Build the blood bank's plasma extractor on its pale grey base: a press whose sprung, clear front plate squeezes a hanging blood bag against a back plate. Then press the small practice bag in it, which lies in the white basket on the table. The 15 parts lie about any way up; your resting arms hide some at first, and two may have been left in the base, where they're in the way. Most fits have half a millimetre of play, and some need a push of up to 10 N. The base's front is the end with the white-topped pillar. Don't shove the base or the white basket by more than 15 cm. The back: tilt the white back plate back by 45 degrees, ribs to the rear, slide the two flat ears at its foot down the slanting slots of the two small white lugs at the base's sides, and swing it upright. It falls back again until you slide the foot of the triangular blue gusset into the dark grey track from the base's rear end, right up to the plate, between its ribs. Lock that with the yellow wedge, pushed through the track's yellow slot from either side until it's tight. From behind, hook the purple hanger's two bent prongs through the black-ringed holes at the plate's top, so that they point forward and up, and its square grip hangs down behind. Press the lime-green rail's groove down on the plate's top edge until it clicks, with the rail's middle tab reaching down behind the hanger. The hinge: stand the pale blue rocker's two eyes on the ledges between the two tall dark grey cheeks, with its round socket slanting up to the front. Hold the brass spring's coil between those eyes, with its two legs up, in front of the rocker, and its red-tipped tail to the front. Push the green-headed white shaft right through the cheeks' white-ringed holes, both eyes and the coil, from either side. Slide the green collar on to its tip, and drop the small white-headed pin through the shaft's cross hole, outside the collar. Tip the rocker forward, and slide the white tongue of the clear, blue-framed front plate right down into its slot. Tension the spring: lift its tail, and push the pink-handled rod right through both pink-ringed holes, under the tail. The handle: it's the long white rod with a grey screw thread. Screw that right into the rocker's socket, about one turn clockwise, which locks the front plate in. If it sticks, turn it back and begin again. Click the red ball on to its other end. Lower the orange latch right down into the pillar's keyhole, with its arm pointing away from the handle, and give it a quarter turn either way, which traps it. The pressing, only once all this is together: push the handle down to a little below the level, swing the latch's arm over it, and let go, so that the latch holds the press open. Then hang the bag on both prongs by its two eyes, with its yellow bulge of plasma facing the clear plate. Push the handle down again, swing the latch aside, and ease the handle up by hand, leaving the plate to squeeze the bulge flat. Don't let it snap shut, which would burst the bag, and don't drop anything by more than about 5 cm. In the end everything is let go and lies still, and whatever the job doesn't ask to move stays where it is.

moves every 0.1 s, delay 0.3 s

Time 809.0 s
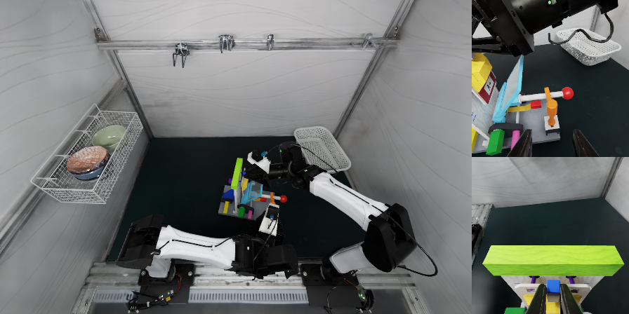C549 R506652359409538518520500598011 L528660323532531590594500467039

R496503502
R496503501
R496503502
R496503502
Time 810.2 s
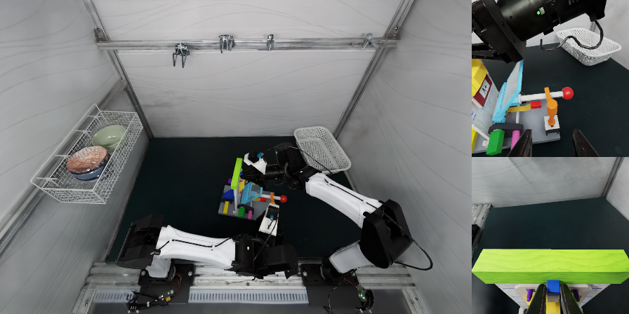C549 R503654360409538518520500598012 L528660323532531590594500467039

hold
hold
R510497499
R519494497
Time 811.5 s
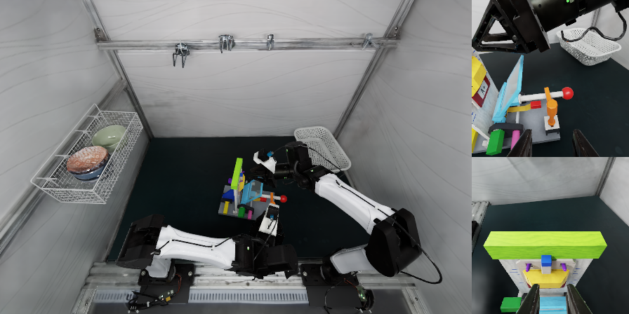C549 R511652360410539521522498598023 L528660323532531590594500467039

R510490490499497501500
R508490490499497501500
R505490491500497502500
R503490492500497502500
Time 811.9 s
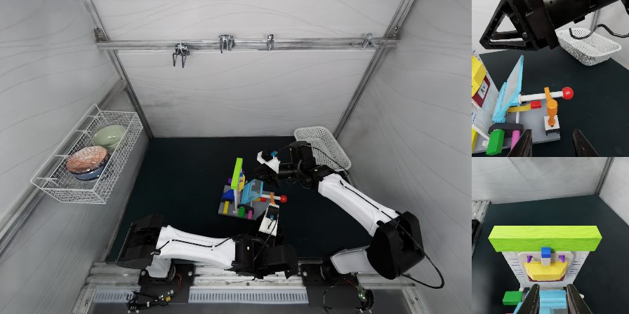C549 R515651359410539521522498598023 L528660323532531590594500467039

R502489493500498502500
R502490493
R502490494
R502491495
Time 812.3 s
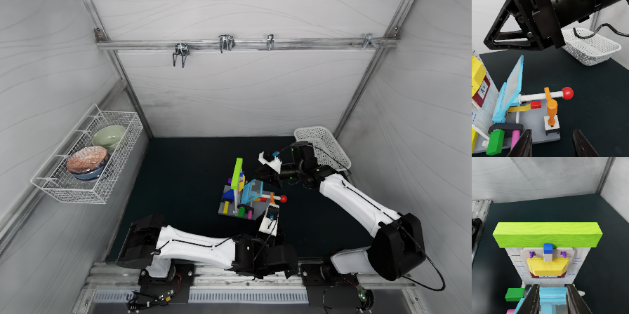C549 R516651358410540520521499598023 L528660323532531590594500467039

R501493497
R500496499
R500496500
R500497501
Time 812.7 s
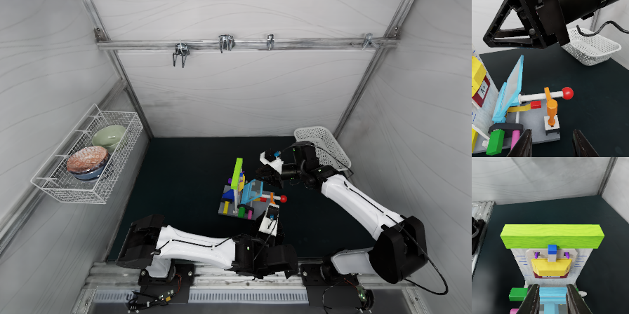C549 R516650357410539519520500598023 L528660323532531590594500467039

R500498501
hold
hold
hold
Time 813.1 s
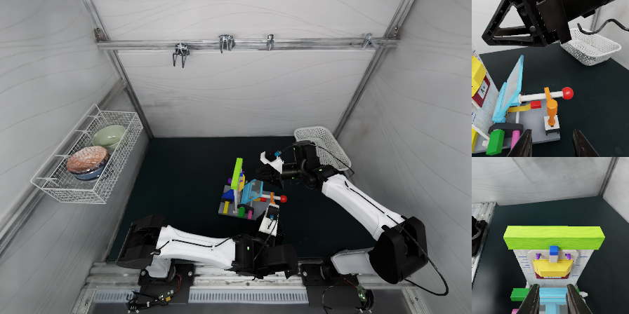C549 R516649357409538518520500598023 L528660323532531590594500467039

R514501500499502499530 L499503508496505501500
R527502500496504499530 L499506515492510503500
R544514499489509498515 L498514521489520503500
R553528496482512497500 L497517525488527502500
R556545491474515497500 L500521518493533499500
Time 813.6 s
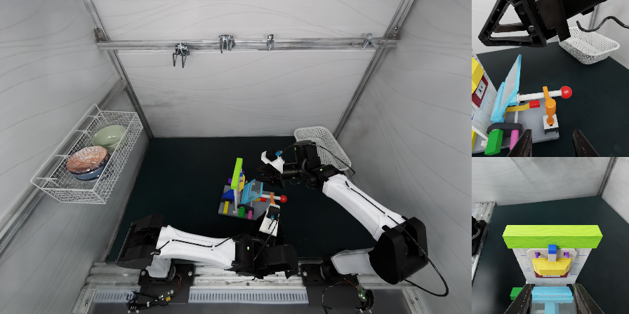C549 R519648357410538520521500598044 L529661323533533588593501464039

R555556486468516498500 L507521510498537496500
R549558480466517500500 L511518502503536494500
R545555477466518502500 L514509499506532492500
R537551473467518504500 L517496498507525490500
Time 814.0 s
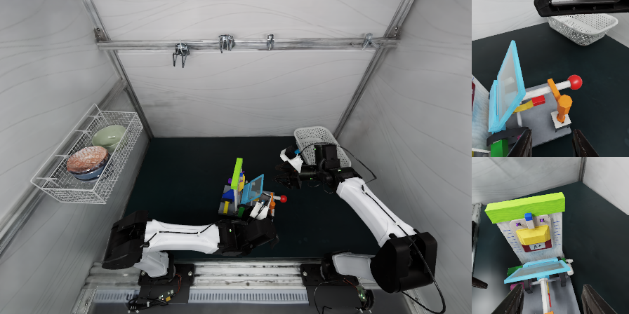C549 R534651359414541529535508593052 L524668332543545578587501451039

R532549472467518506500 L517489499507519489500
R520546474470516507500 L514486499506512490500
R511543477473515507500 L509490499504507493500
R499534484480510505500 L505494499503504496500
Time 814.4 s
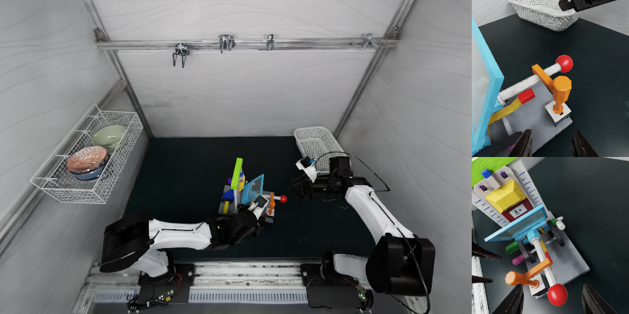C549 R552667355420550534554535577052 L524680334563547562570501429039

R493527492487507504500 L502497500502503497500
R493517499492504502500 L500498500501502497500
R495513499495503501500
R498510499496502500500
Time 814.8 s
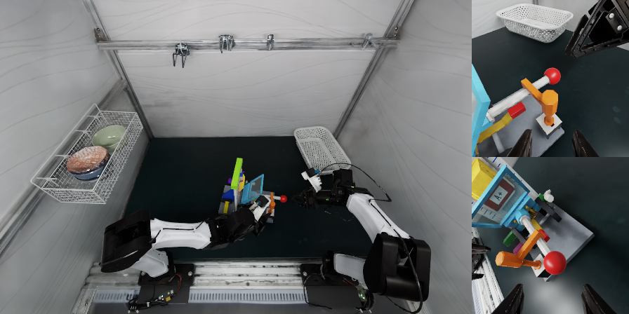C549 R557679349423554533562556555052 L527677334571540558564500423039

R499511497496501499500
R499512495496501499500 L500498501
R498512495496500499500
R499510495496500499500
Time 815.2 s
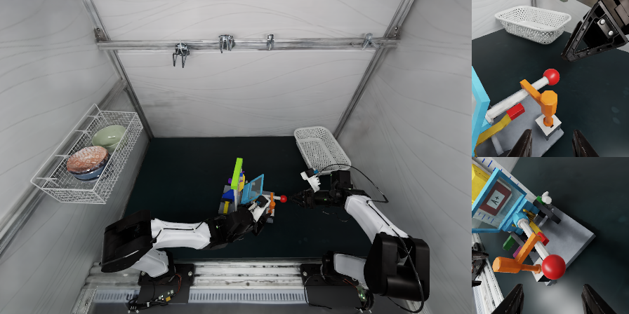C549 R556680349422553534563559551052 L527677334572539557562499422039

R499506498
R500504499
R500504499
R500503499
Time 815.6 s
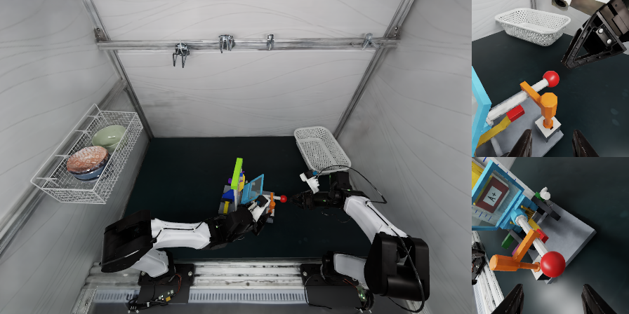C549 R556682349422554533563560550052 L528676334573538557562499422039

hold
hold
hold
hold
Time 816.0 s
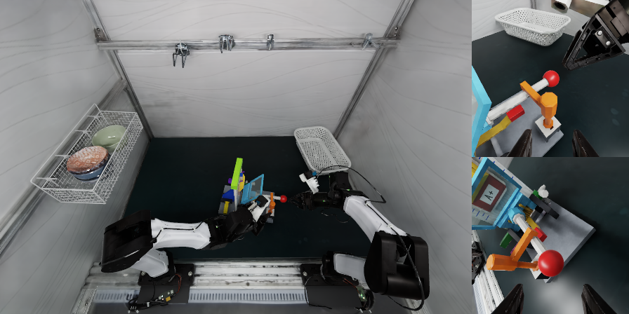C549 R556683348423555533563560549052 L528676334573538557562499422039

R495501501
R491503502499499499500
R487506505
R487508508
R489508509
R492506510502503500500
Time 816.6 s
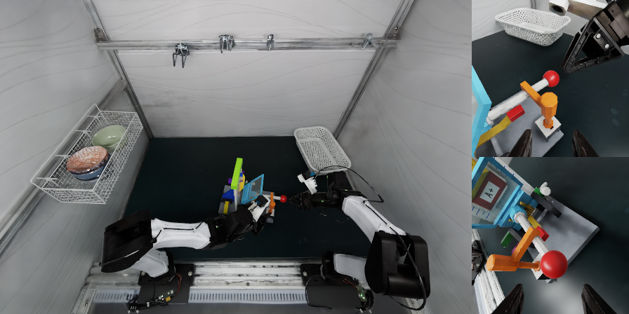C549 R554684348422555531563560549052 L528676334573538557562499422039

R494503511503503500500
R495502510503503500500
R494502510502502500500
R494502509
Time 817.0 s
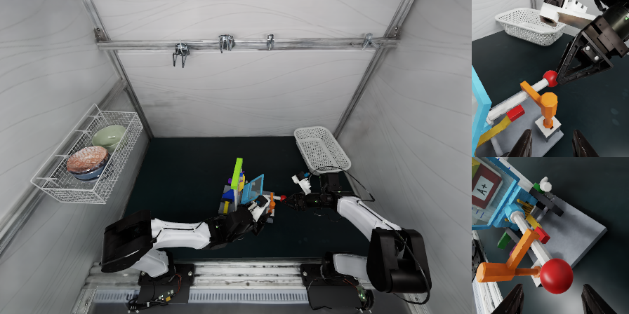C549 R550687348423556529562561549052 L528676334573538557562499422039

R494502509
R496501507
R498500506
R500499505
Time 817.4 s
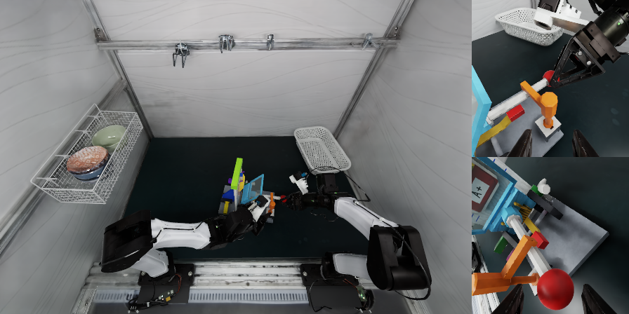C549 R548689350423556530563561549052 L528677334573538557562499422039

R500498505502501500495
R500498504502501500495
R500498504502501500490
R500499503502500500490
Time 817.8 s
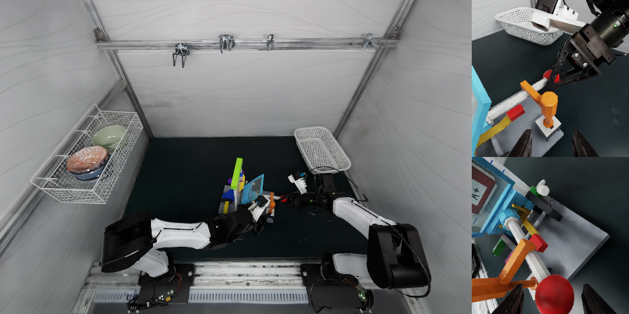C549 R547689351423556531563561548051 L527677334573538557562499422039

R500499502501500500490
R500500501501500500490
R500500500500500500490
R500500500500500500490
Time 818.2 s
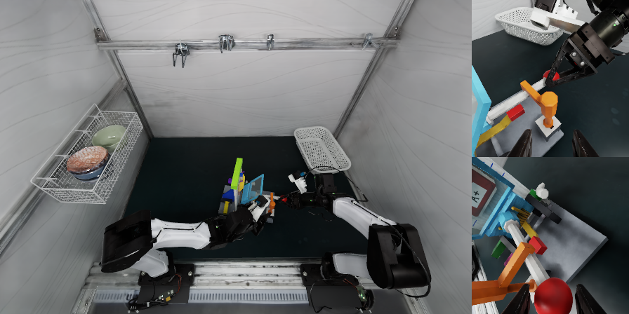C549 R547689352423556532564560549040 L527677334573538557562499422039

R500500500500500500490
R500500500500500500495
R500500500500500500495
R500500500500500500495
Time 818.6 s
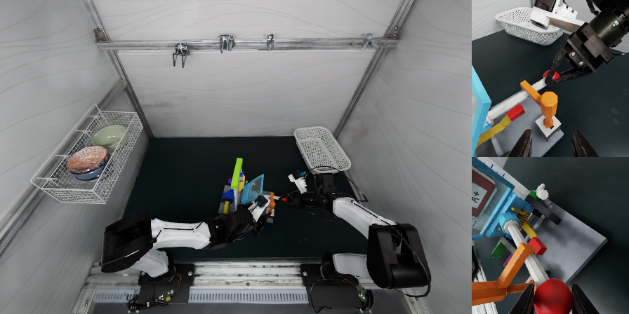C549 R547689352423556532564560549031 L527677334573538557562499422039

R500500500500500500505
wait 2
L503501505501500501500
L507503511
L511505514
L516505514
L518500511
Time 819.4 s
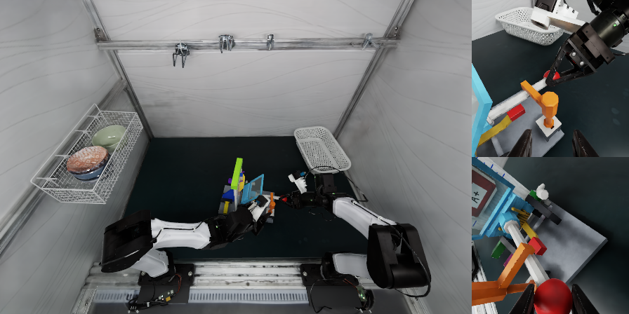C549 R547689352423556532564560549031 L527677335572538558563499422039

L516495508503501497500
L515494507503500497500
L514495507502500497500
L515495508502500498500
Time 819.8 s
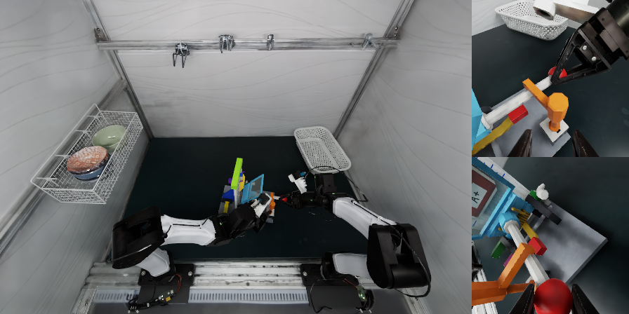C549 R547689352423556532564560549031 L529681338571541558563500423039

L515496509502501498500
L515497509502501498500
L512497508
L510496505
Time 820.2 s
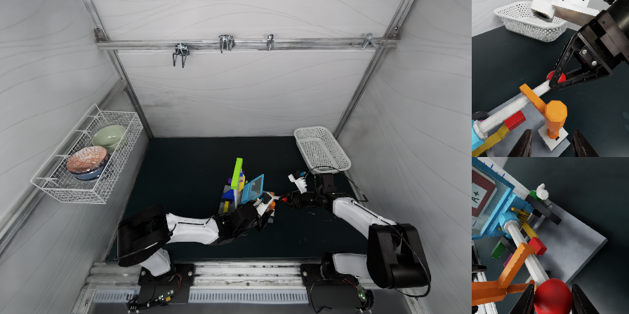C549 R547689352423556532564560549031 L531681339571540558563500423039

L509494504502501498500
L509494503502500498495
L509495503502500498495
L508495503502500498490
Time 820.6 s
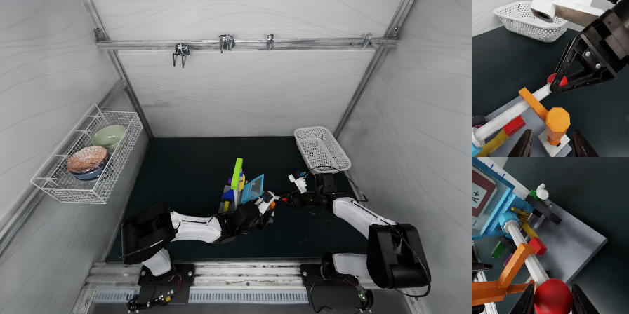C549 R547689352423556532564560549031 L532682340571540558563500423039

L507496502501501498490
L504497501501501499490
L503498500501500499490
L501500500500500500490
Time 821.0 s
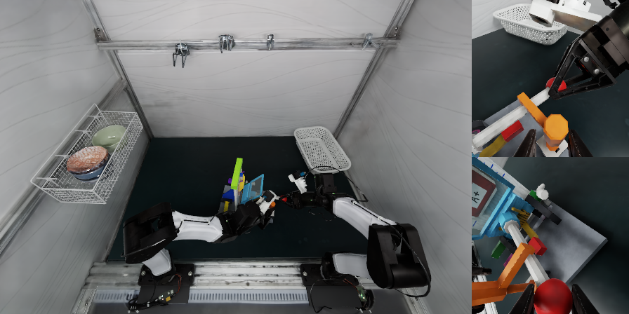C549 R547689352423556532564560549031 L534681341571539558563500422031

L500500501500500500490
L500500501500500500495
L500500501500500500495
L500500501500500500495
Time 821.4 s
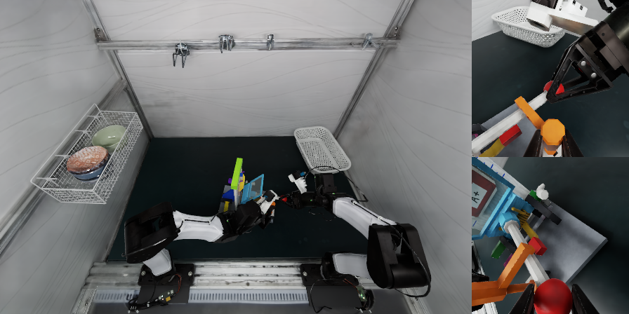C549 R547689352423556532564560549031 L535680341572538558562500422020

L500500501500500500505
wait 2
R501504500500500503500
R501509500501500506500
R501512500501500508500
R500513499501500508500
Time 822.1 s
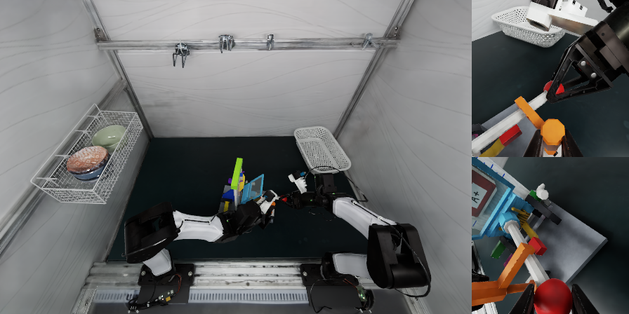C549 R547689352423555532563560549031 L535680341572538558562500422019

R501511500500500507500
R500510500500500507500
R500510500500500507500
R500510500501500507500
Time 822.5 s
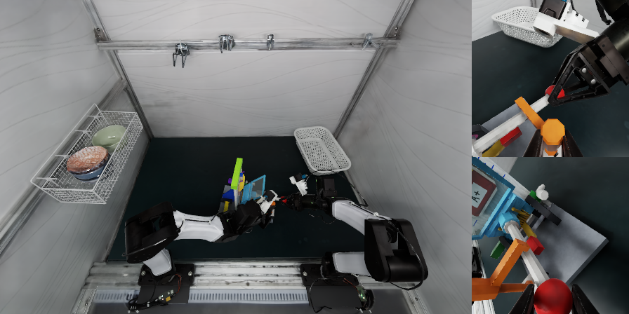C549 R547692352420549533559563550031 L535680341572538558562500422019

R500507500500499505500
R499504500500499503500
hold
hold
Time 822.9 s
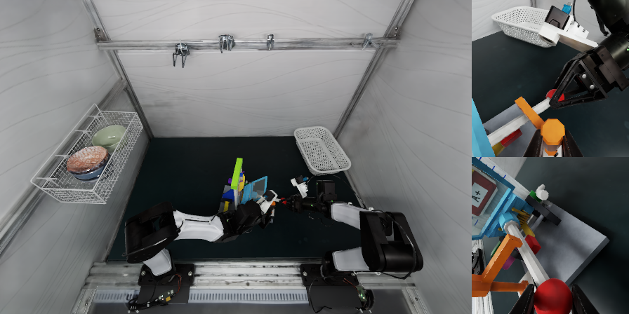C549 R547695352417544534555566551031 L535680341572538558562500422019

hold
L500500499500496500500
L500500499500492500500
L499500500500485500500
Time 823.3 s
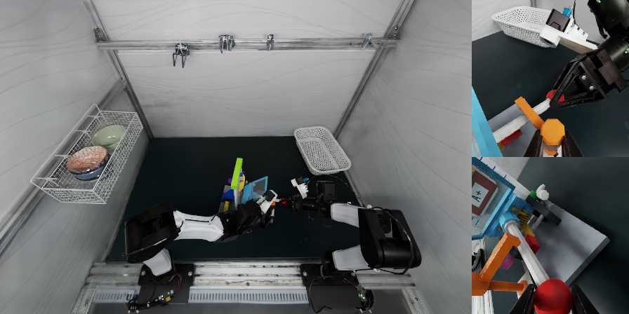C549 R547695352416542534554567551031 L535680341572538558562500422019

L498500502500479500500
L497500503500474500500
L496500503499472499500
L495500503499470499500
L494500503499470498500
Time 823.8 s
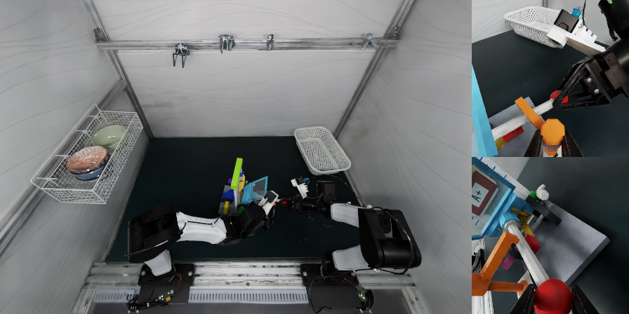C549 R547695352416542534554567551031 L535680341566538565569501428019

L494500503499470498500
L493500503500470498500
L493500502500471498500
L493500501500473498500
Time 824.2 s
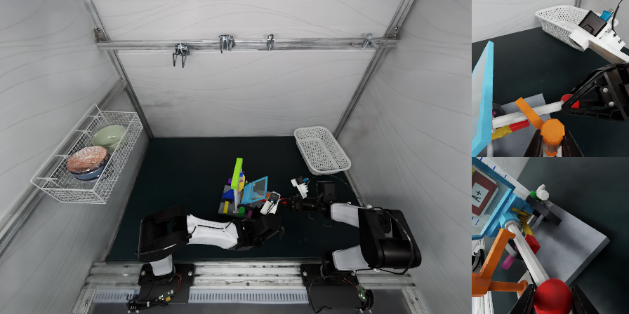C549 R547695352416542534554567551031 L535680341547538580586502449019

L494500500500475498500
L494500499500477498500
R499502499 L493500498500479498500
R499503498 L493500498500480498500
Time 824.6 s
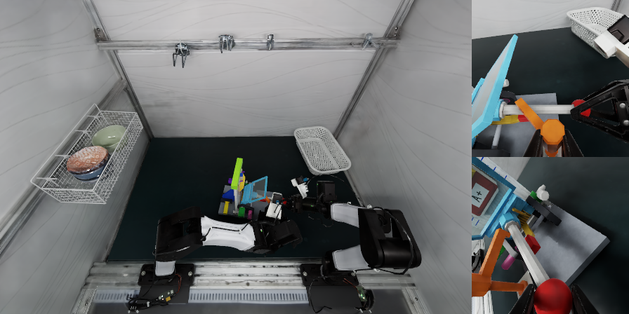C549 R547695352416541534554567552031 L535680342520538590597502477019

R499503497 L493499497501482498500
R499503497 L492499497501483498500
R499503496497500501500 L492499496501485498500
R498504496497500501500 L492499496501487499500
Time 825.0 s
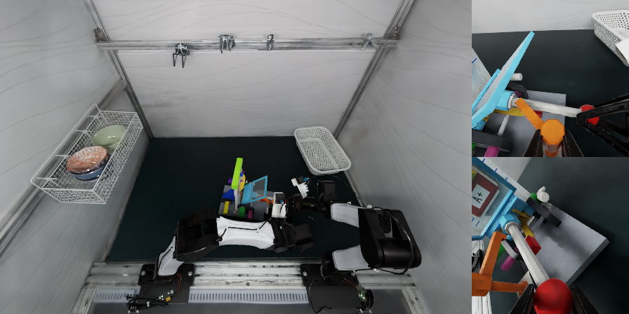C549 R547695353416541535554566552031 L536680342503538592600502495019

R498503497497500501500 L492499496502489499500
R498503496497499501500 L492499496502490499500
R499503496497499500500 L492499496502493499500
R499503497497499500500 L493499496502496500500
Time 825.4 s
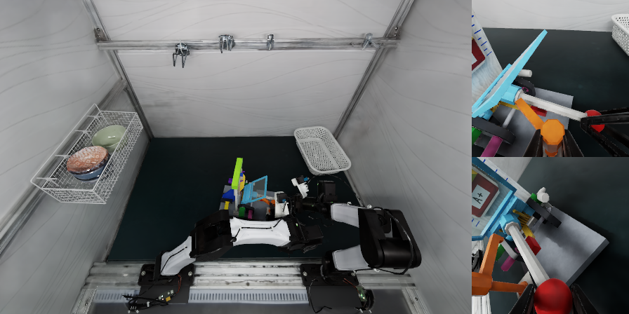C549 R547695353416541535554566552031 L536680342488539591599502512019

R498503496497499500500 L494499496
R498503497497499500500 L496499496
R499503497497499500500 L496499497
R499503497497499500500 L496499498
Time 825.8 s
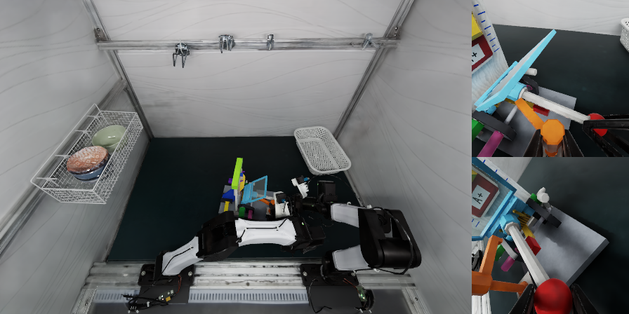C549 R547695353416541535554566552031 L535680342484539591598499518019

R498503496497499500500 L496499499501500503500
R498503496497499500500 L496499499501500503500
R499503496497499500500 L496499499501500503500
R499503496497499500500 L496499500501500503500
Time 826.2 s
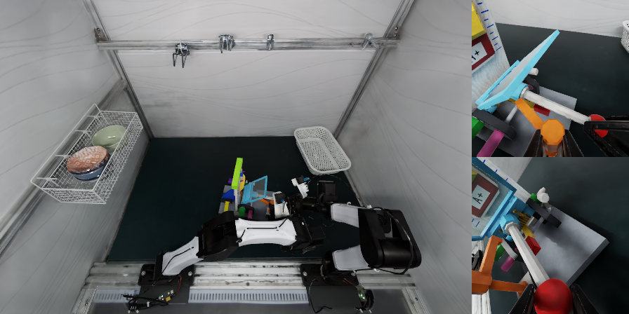C549 R547695353416541535554566552031 L535680342483539591598497519019

R498503496497499500500 L496499500500500503500
R498503496497499500500 L497499500500500503500
R499503497497499500500 L497499499500500503500
R499503497497499500500 L497499500500500503500
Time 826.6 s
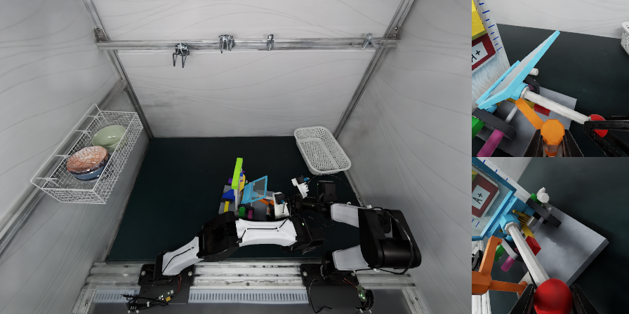C549 R547695353416541535554566552031 L535680342483538591598497520019

R499503497497499500500 L497499500500500503500
R498503496497499500500 L497499500500500503500
R499503496497499500500 L499500499500500502515
R499503497497499500500 L500500500500500500515
